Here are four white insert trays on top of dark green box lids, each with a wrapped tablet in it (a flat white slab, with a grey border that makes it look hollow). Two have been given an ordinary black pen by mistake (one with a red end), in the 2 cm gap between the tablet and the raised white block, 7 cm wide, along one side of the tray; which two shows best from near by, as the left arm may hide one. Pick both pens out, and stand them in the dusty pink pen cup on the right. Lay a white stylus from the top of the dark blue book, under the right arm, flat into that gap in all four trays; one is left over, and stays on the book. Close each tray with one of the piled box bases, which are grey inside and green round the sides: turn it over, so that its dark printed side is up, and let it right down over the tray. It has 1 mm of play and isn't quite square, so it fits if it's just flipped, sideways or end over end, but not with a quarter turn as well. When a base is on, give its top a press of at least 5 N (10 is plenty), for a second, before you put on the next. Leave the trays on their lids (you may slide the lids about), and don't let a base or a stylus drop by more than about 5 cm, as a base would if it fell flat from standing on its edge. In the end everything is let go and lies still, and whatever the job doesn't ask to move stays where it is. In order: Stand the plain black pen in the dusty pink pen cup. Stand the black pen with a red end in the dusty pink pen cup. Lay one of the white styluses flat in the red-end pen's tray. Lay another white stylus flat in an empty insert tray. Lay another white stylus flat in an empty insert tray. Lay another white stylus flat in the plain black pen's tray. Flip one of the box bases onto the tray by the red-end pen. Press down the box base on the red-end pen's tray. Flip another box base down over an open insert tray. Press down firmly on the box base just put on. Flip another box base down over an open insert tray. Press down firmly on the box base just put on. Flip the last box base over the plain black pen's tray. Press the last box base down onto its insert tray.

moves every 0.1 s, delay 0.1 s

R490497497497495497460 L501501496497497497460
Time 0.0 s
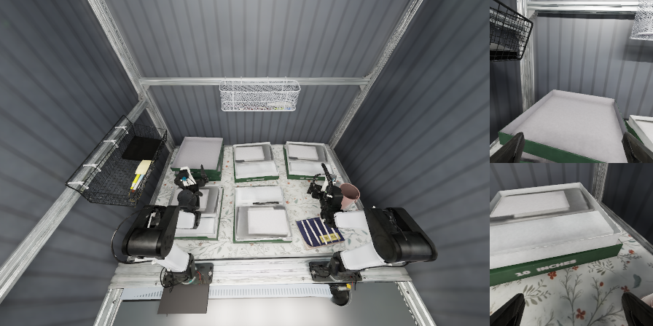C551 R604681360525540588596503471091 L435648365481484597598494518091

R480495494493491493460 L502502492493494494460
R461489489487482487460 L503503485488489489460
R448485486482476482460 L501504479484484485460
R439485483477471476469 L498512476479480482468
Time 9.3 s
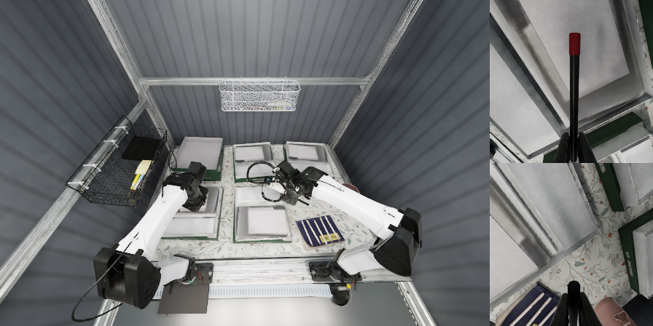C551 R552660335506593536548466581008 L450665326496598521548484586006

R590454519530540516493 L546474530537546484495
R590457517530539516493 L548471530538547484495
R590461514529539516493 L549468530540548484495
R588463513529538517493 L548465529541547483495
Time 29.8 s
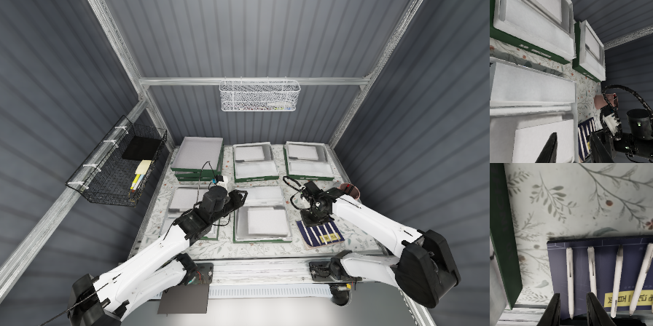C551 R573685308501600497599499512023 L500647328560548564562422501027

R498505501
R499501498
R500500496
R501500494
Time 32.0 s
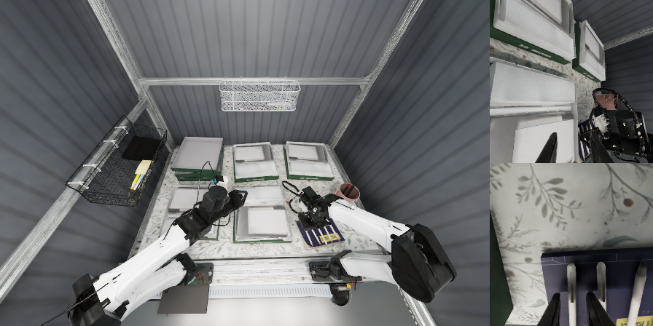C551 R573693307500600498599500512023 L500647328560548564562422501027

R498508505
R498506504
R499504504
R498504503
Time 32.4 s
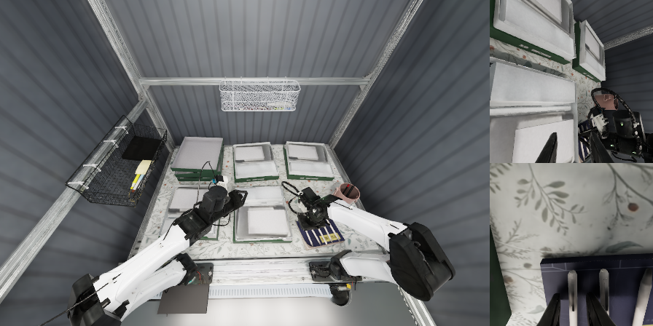C551 R573694308500600498599501513023 L500647328560548564562422501027

R499504503
R499504503
R499503502
R499502501
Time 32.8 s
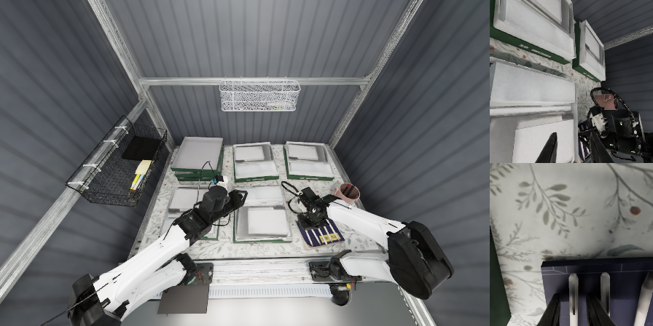C551 R573695308499600498599501514023 L500647328560548564562422501027

R499502501
R500502502
R500502502
R500502502
R499502501
R499501501
R499502501
R499501502
R500502501
R500501502500501500476 L501501500
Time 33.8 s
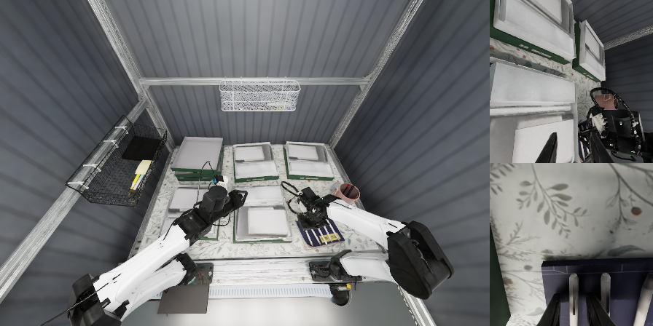C551 R573695308499600498599501514023 L500647328560548564562422501027

R500502501500501500476 L502502501
R497501500500500501492 L504504502
R497501500500500501494 L505505503
R497491500499500501494 L506505504
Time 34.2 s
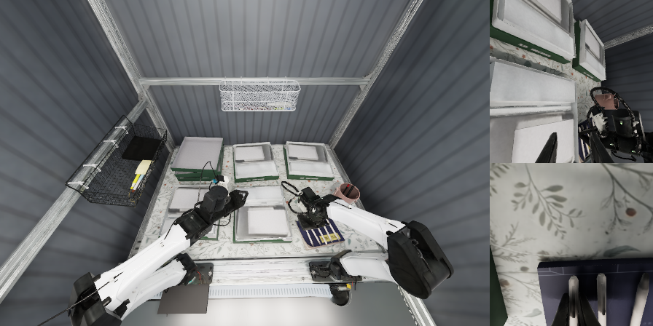C551 R573695308501600499599499514006 L501647328560548564562422500027

R497480500499500501494 L505505505
R497461501 L505505506
R498444501 L505505507
R490434506501501504494 L506506507
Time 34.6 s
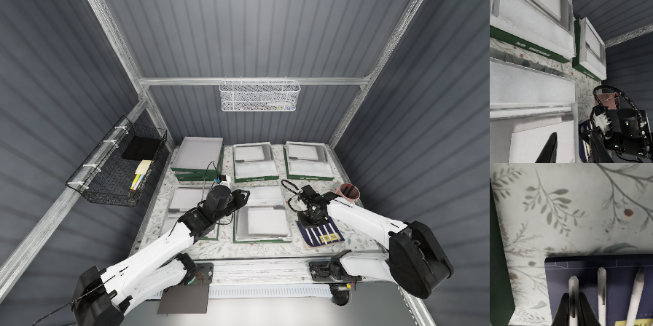C551 R572690310500600498599501514006 L503649329561548563562422500027

R483432507500502507494 L507506508
R467446515499504514494 L506505508
R454460522497505520494 L506504509
R443473528496506524494 L505503509
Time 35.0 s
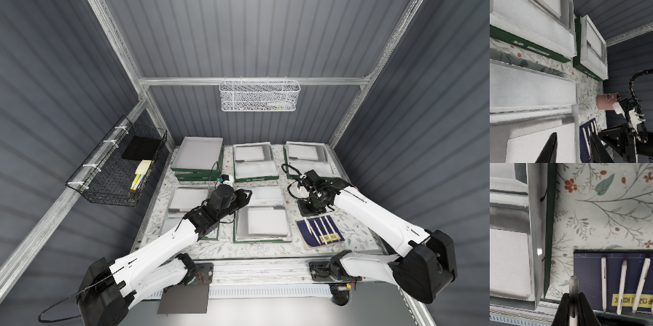C551 R564672317488599503598511514006 L505651331561549562563422500027

R436477534498506527494 L505502509
R431473540501507530494 L505501509
R428470545503508532494 L505500509
R427468548504508533494 L505500509
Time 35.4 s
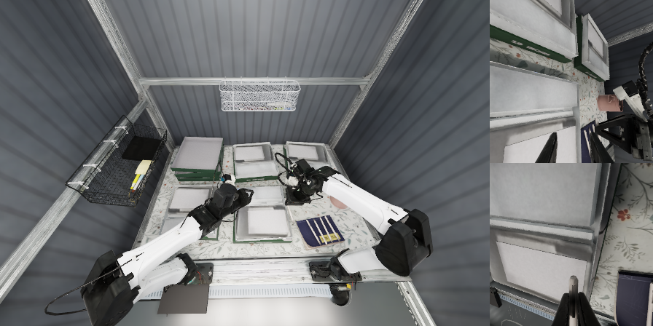C551 R544667329462593500592538507007 L507653333561549562563422500027

R426466549504508533494 L505499509
R429466547504507532494 L505499509
R432464546504507531494 L505499509
R441466540504506528494 L504499508
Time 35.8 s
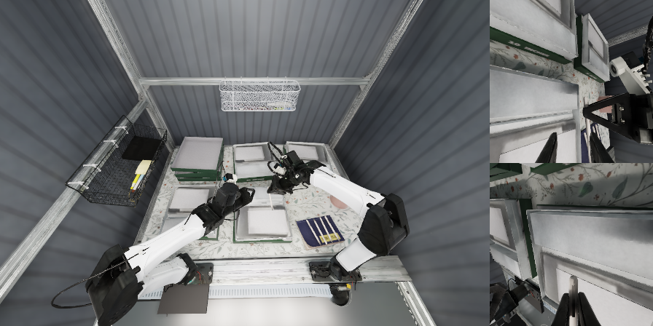C551 R526664340441581503581559501006 L508654335561549562563422500027

R449466535504505525494 L503499507
R461469527505504520494 L503499507
R470471522505503516494 L503499506
R480474515505502511494 L502499506
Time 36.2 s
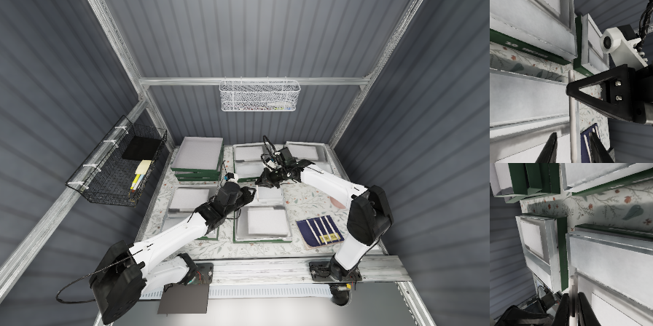C551 R512661349426567507567575497007 L510655336561549562563422500027

R487477511504501508494 L501499505
R491479508504500506494 L501499505
R493481506503500504494 L501499505
R494483506503500504494 L501498505
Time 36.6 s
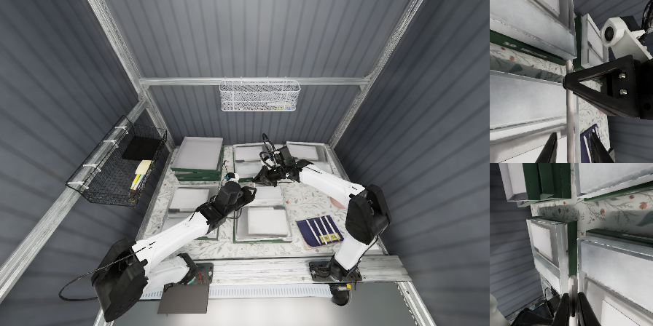C551 R511659351423564508564577497007 L510655336561549562562422500027

R494484506503500503494 L500498504
R495487504503500503494 L500498504
R497491502 L499498503
R498496500 L499499503
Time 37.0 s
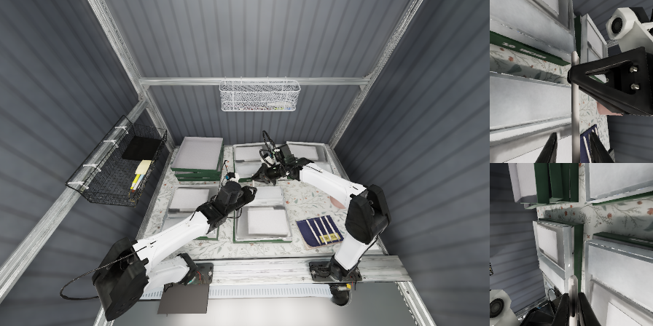C551 R509656352422561510562579499007 L511655337561548563562422500027

R499498500 L499499503
R500498500 L500499502
R500498500
R500498500
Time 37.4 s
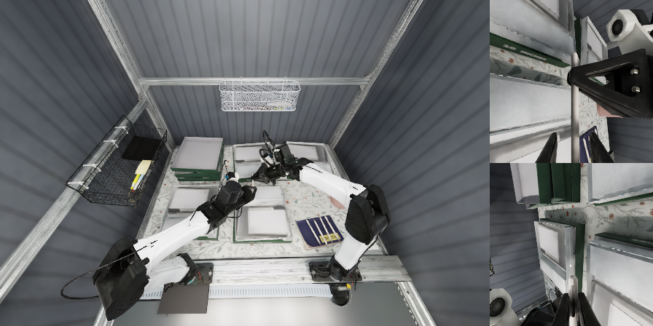C551 R509655352421561510561579499007 L510655338560548564562422500027

hold
hold
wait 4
L500501500500500499472
L500501500500500499472
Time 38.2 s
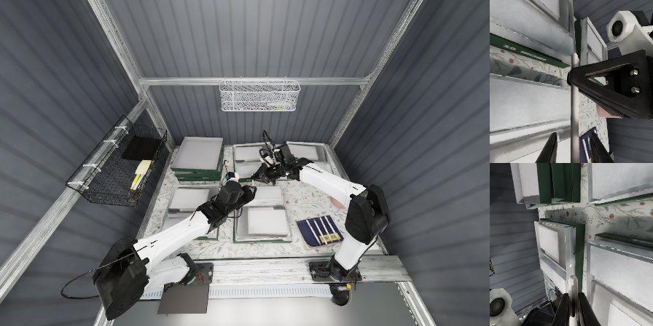C551 R509655352421561510561579499007 L511655338560548564562421501010

L500501500500500500489
L500501500500500500493
L499501500500500500493
L500501500500500500493
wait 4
R501499500500500500518
R501499500500500500518
